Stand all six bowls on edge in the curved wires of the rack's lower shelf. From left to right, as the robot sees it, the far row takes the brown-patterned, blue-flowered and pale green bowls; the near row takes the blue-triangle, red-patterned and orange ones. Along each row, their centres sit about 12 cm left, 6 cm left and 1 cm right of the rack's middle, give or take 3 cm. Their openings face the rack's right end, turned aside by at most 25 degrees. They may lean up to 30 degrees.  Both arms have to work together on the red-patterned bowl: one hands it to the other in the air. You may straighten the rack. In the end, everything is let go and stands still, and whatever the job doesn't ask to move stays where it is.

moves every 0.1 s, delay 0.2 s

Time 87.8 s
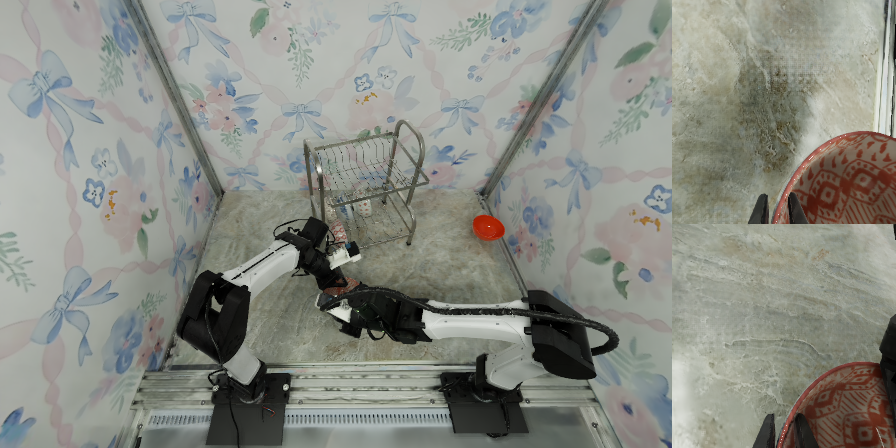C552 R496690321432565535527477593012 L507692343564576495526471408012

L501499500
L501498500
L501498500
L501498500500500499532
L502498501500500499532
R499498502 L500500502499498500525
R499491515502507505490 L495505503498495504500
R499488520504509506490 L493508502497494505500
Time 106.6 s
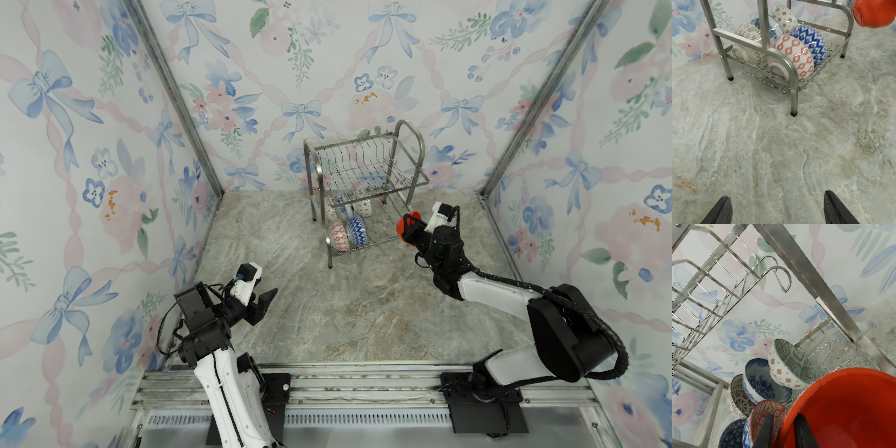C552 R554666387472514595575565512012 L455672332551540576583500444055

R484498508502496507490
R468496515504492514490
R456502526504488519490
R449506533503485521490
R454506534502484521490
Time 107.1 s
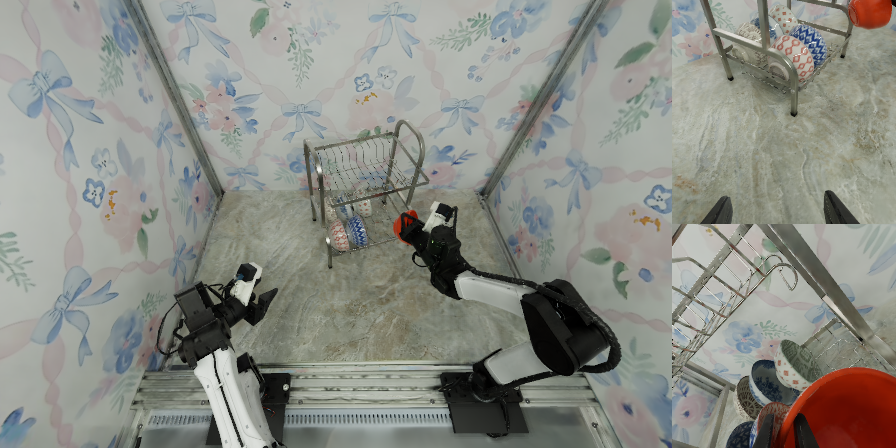C552 R550667389470511595571569515012 L455672332551540576583500444055

R458504531502484520490
R465504524499484518490
R471508519497485516490
R478512513493485513490
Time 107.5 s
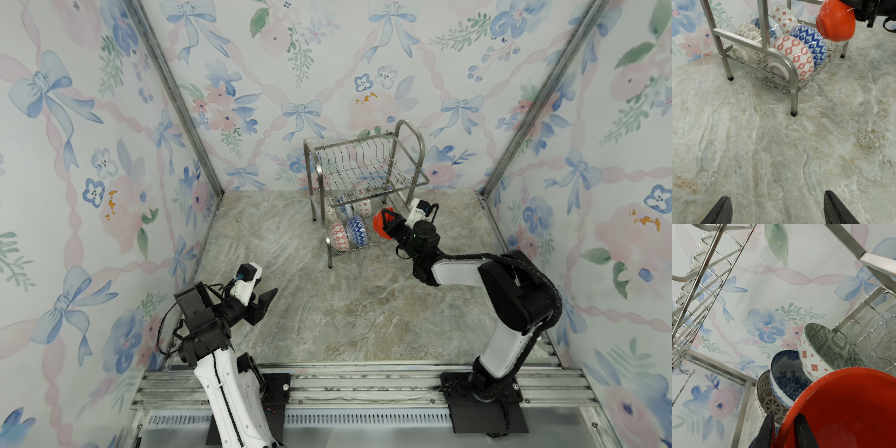C552 R537673399456507590556580522012 L455672332551540576583500444055

R484516512491486511490
R487516509489486510490
R488517508488486509490
R489517506488487508490
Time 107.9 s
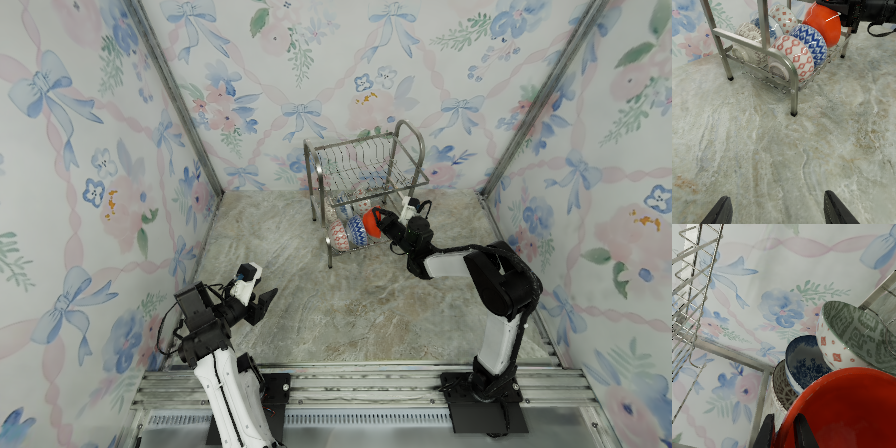C552 R531676402445505583543587524012 L455672332551540576583500444055

R490518507488488507490
R491520505491492506490
R491521504494495506490
R493522502496496504490
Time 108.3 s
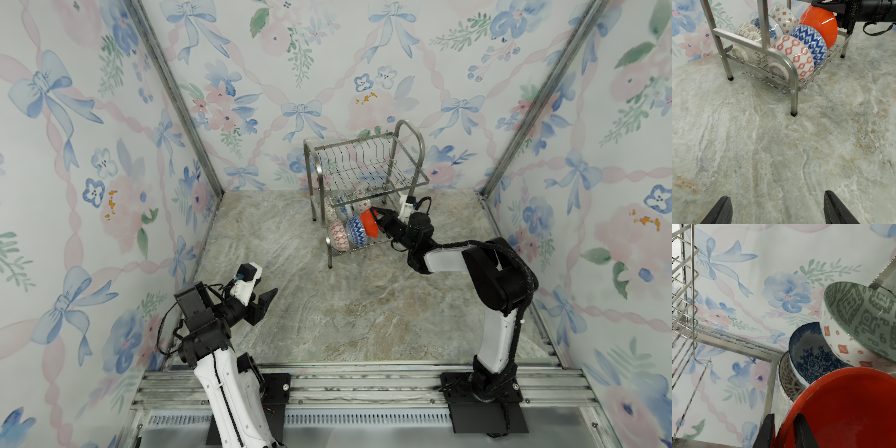C552 R529677403436506577534592521012 L455672332551540576583500444055

R495520503497497503490
R497517502498498502490
R497516502
R500516503498498500490
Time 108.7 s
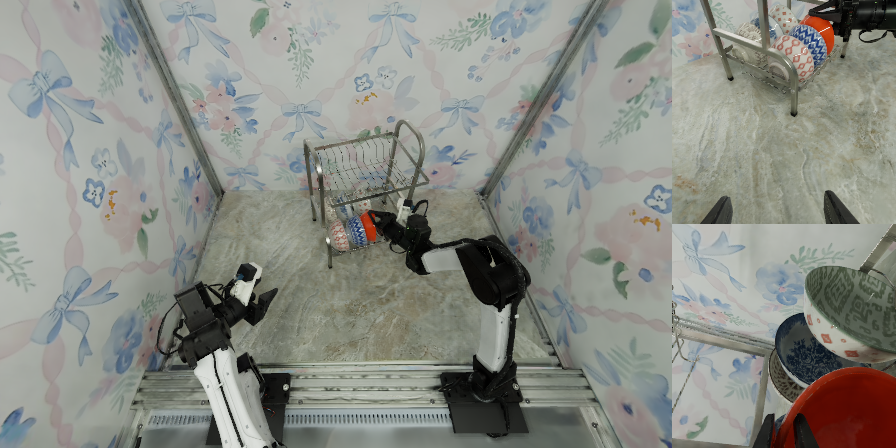C552 R528682404435507575531593518012 L455672332551540576583500444055

R503516504498498500490
R508515506497498500490
R512515509497498500490
R512510509
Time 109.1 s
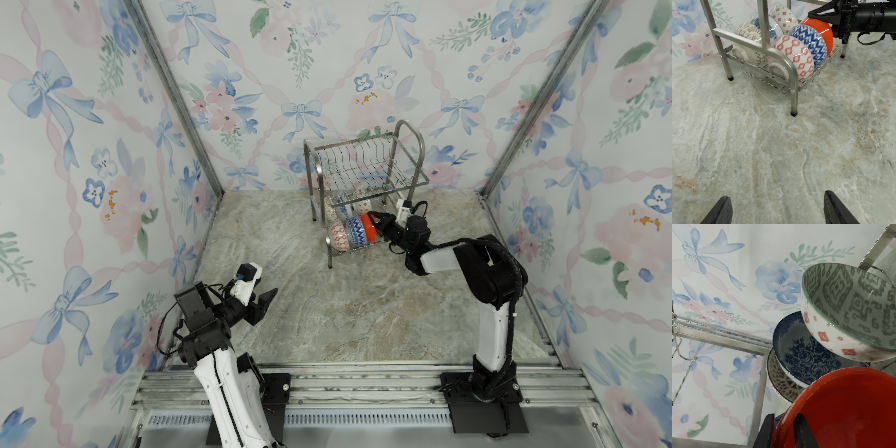C552 R528683404434507575530594518012 L455672332551540576583500444055

R507505507498499500490
R501504504
R501504505
R501505505
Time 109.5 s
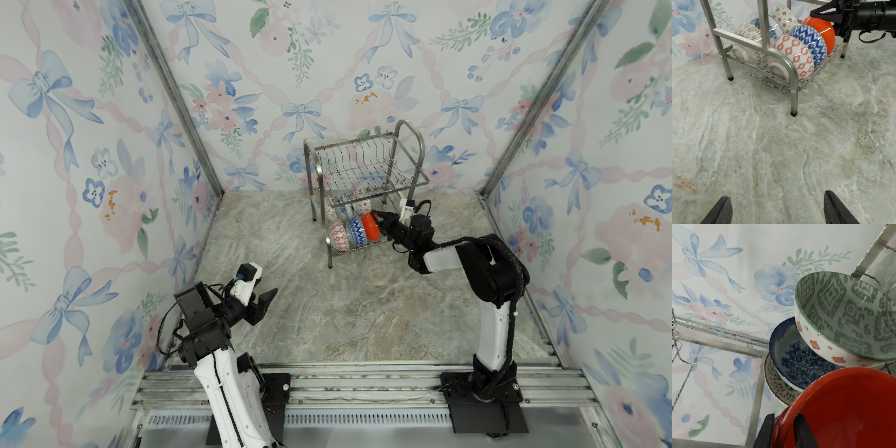C552 R530683405433507574530594518012 L455672332551540576583500444055

R501505505
R501505505
R501505505
R501505505
R501506503
R500508501
R499508500
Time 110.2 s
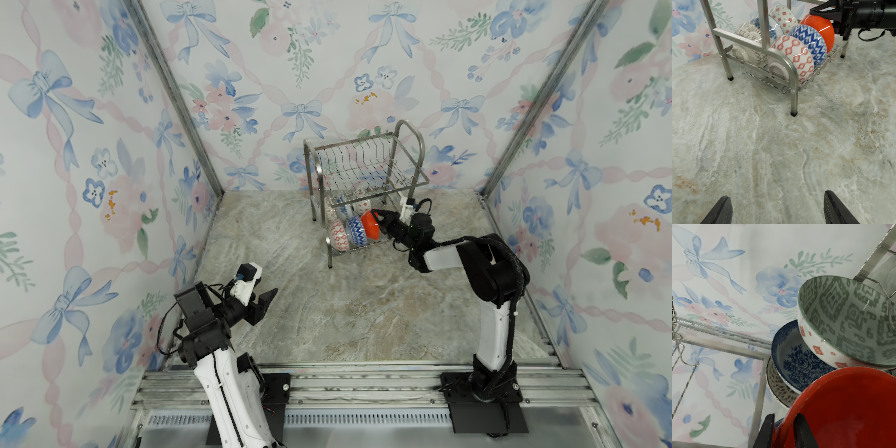C552 R531682406433506574529594519012 L455672332551540576583500444055

R499507500
R500506500
R501506500
R501503500
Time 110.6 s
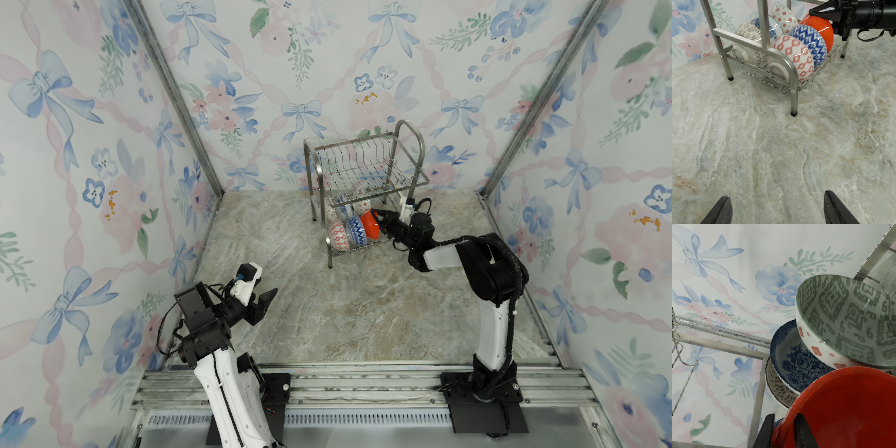C552 R530683406432507573529594518012 L455672332551540576583500444055

hold
hold
R500501499503500495540
R500502499506499491540
R501502499512498482540
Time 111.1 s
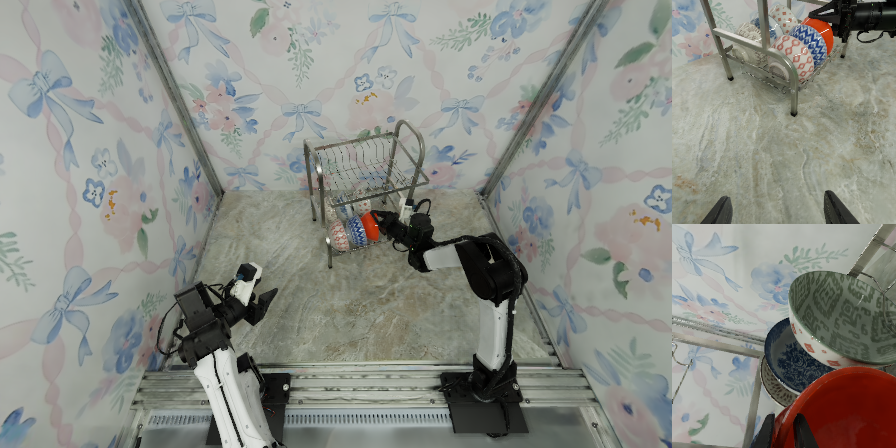C552 R530684406432508573530594517017 L455672332551540576583500444055

R503501498516497476512
R504498498519496472506
R505493499521496472500
R509485497517498480500
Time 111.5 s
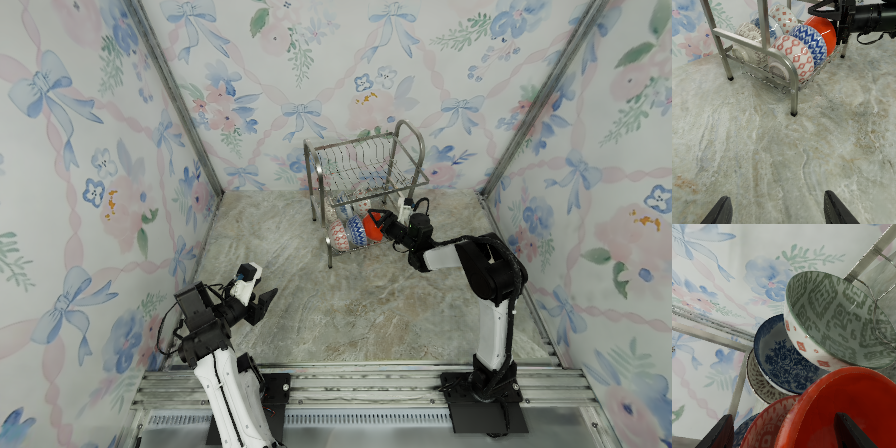C552 R531687406433512573543587525061 L455672332551540576583500444055

R513478494512499489500
R517473491509501494500
R520476489506502496500
R524478484505504497500
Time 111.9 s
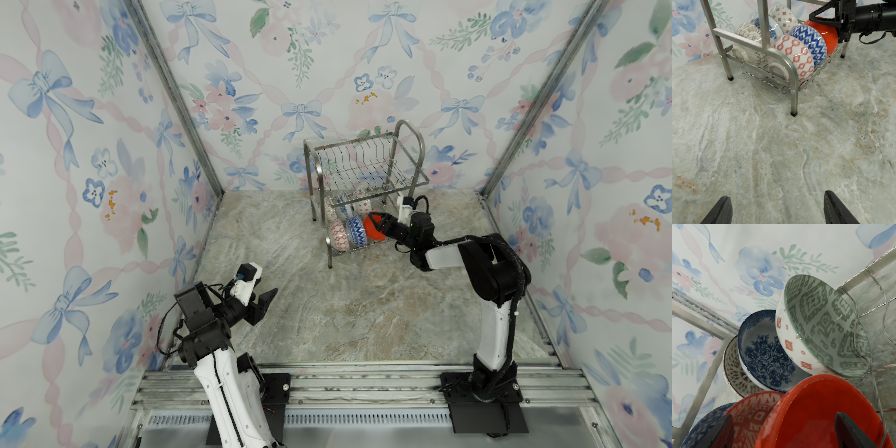C552 R533688406434516574558574535061 L455672332551540576583500444055

R528479481504505497500
R529477474504508498500
R528473471506511500500
R524473462506513501495
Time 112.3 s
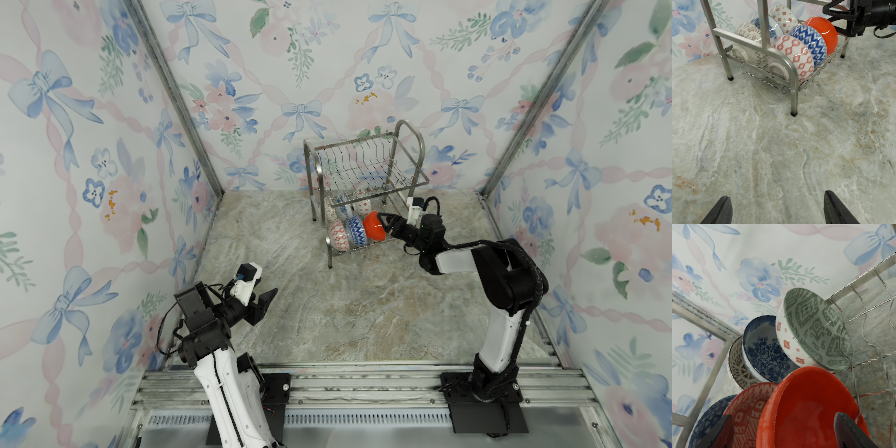C552 R541684401438517576561571534061 L455672332551540576583500444055

R521472457507515503495
R517473456508514504500
R512473458508512505500
R510478466508509505500
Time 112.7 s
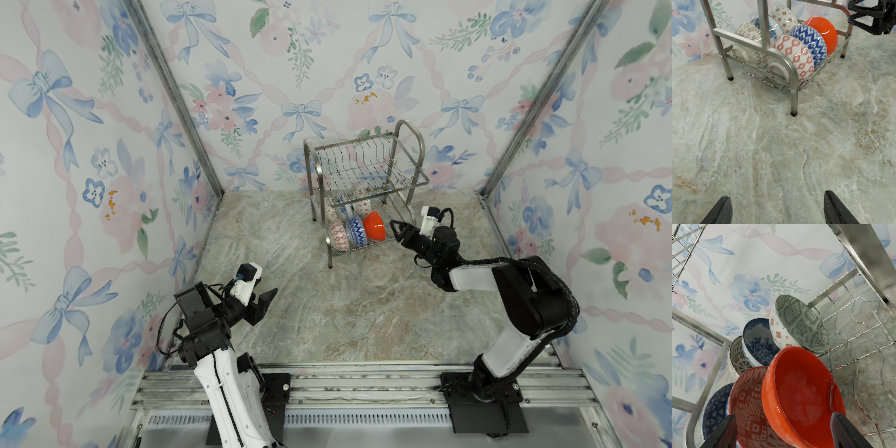C552 R549681389448516584566570527057 L455672332551540576583500444055

R508482470506507504500
R505485481505504503500
R502487489504502503500
R501488495504502503500
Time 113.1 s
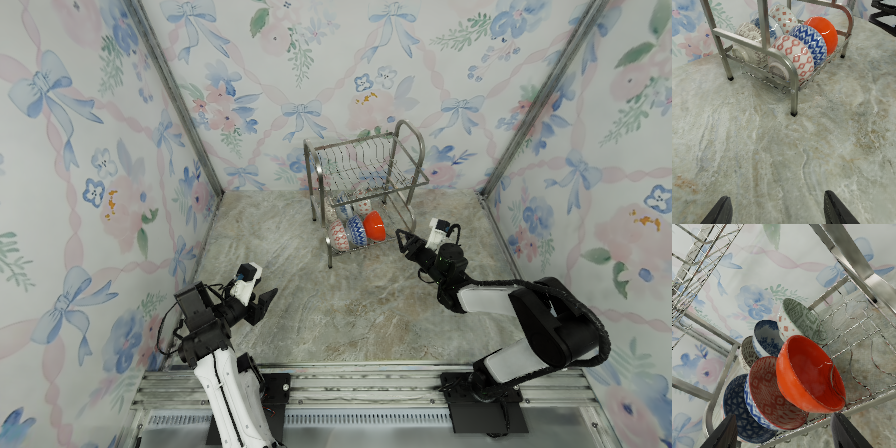C552 R551677379454512588567570525057 L455672332551540576583500444055

R500491495503501502500
R500491495503500502500
R499492495503500502500
R499492495503500502500
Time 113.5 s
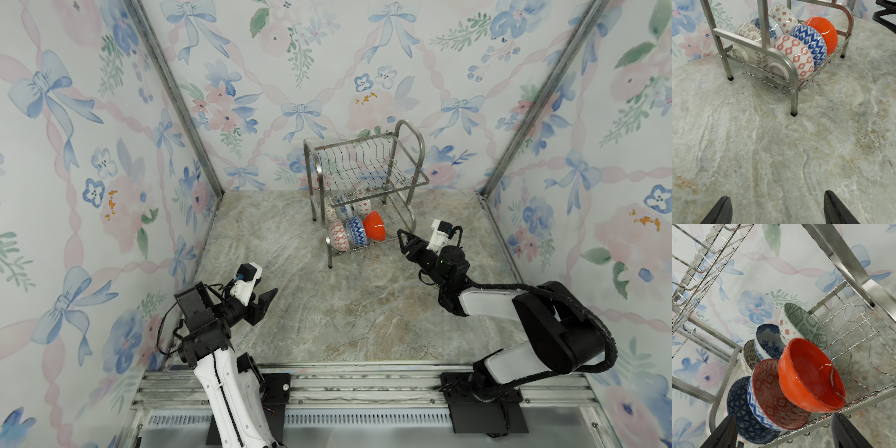C552 R552676378456511589567570525057 L455672332551540576583500444055

R499493497
R500495498
R500498500
R500500500
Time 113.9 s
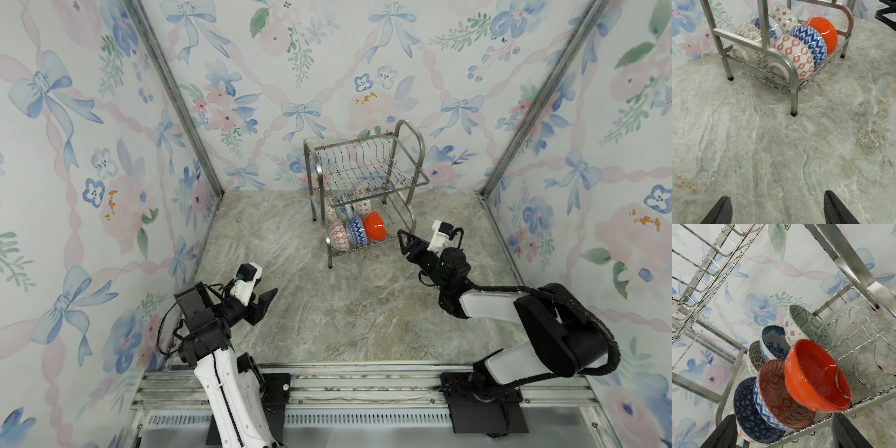C552 R552675377456508589565571526057 L455672332551540576583500444055

hold
hold
hold
hold
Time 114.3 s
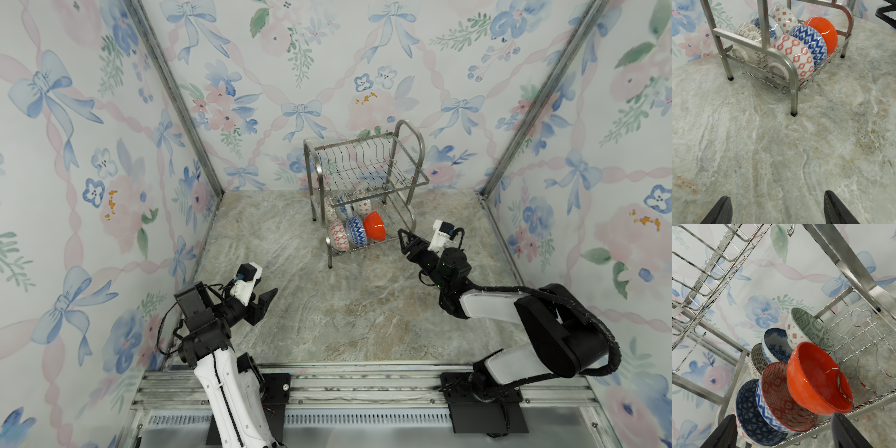C552 R552674377456507589565571527057 L455672332551540576583500444055

hold
hold
hold
hold
